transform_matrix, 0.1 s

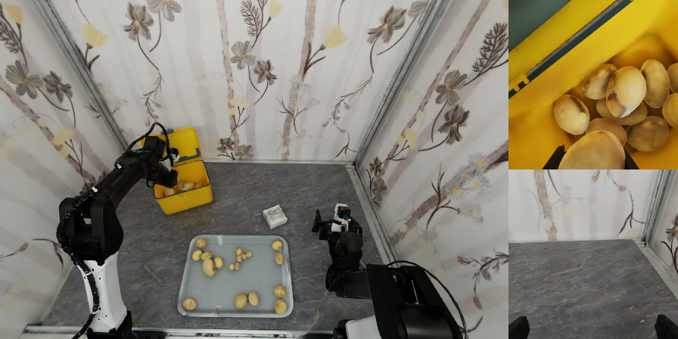R 366 -327 131, 98 -10 -15, -10 -100 1, 95. L 515 293 122, 40 -2 -92, -26 -96 -9, 40. Camera -44 -50 803, 68 0 -73, 1 -100 1
right matrix: 0.151 -0.096 0.984 0.366 -0.003 -0.995 -0.097 -0.327 0.989 0.012 -0.150 0.131; gripper: 0.095
left matrix: 0.878 -0.263 0.399 0.515 -0.278 -0.960 -0.022 0.293 0.389 -0.091 -0.917 0.122; gripper: 0.040

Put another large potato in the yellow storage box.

right matrix: 0.150 -0.097 0.984 0.366 -0.003 -0.995 -0.098 -0.327 0.989 0.012 -0.149 0.131
left matrix: 0.868 -0.219 0.445 0.523 -0.238 -0.971 -0.013 0.295 0.435 -0.094 -0.895 0.120; gripper: 0.036
